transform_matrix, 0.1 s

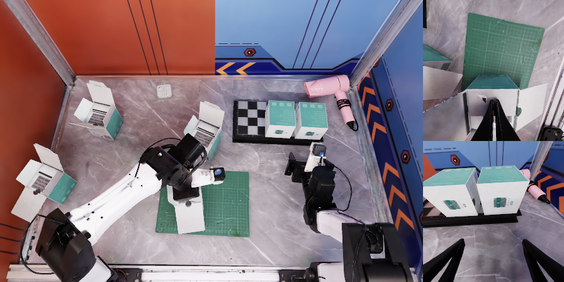R 374 -316 70, 90 -8 -42, -10 -99 -3, 94. L 253 50 120, 3 -26 -97, -99 -13 0, 4. Camera 6 -14 950, 44 1 -90, 1 -100 -1
right matrix: 0.417 -0.103 0.903 0.374 -0.069 -0.994 -0.081 -0.316 0.906 -0.029 -0.422 0.070; gripper: 0.094
left matrix: 0.129 -0.991 0.030 0.253 -0.957 -0.132 -0.258 0.050 0.260 0.004 -0.966 0.120; gripper: 0.004

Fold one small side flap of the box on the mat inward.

right matrix: 0.417 -0.103 0.903 0.374 -0.069 -0.994 -0.082 -0.316 0.906 -0.029 -0.421 0.070
left matrix: 0.093 -0.995 0.029 0.246 -0.921 -0.097 -0.377 0.057 0.378 0.008 -0.926 0.121; gripper: 0.003
